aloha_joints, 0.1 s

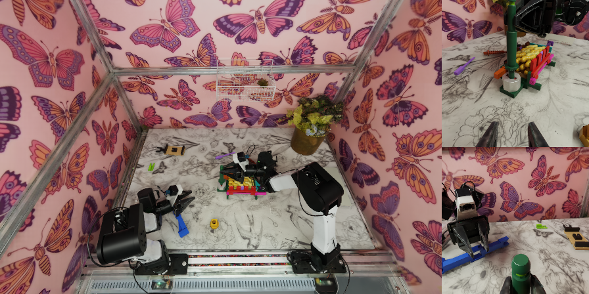R joints 31 117 55 62 -58 -1, 333 59 166, 2 100 1, 100 -2 -1, 13. L joints 16 84 8 41 73 32, 246 204 97, 49 -86 -16, -86 -50 1, 32. Camera -120 61 885, 63 1 -78, -1 -100 -2
[0.273, 1.458, 0.141, 0.722, 1.274, 0.558, 0.33, 0.537, 2.050, 0.961, 1.075, -1.019, -0.019, 0.14]

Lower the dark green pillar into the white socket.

[0.273, 1.458, 0.141, 0.722, 1.274, 0.558, 0.33, 0.538, 2.069, 0.956, 1.094, -1.012, -0.022, 0.00]
